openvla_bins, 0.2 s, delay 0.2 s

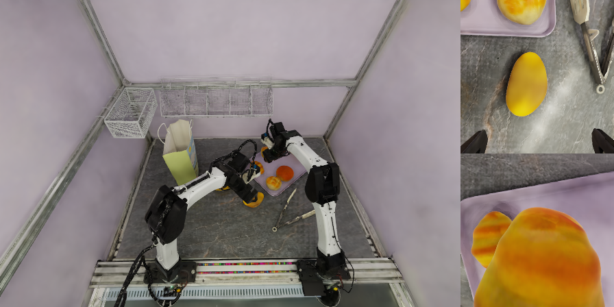R 215 24 1014, -14 38 92, 88 -38 29, 56. L 79 177 852, 47 50 73, 57 45 -68, 96. Camera 900, 0 -64 -77

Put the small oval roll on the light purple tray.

129 128 129 128 128 128 134 128 130 132 134 129 139 255
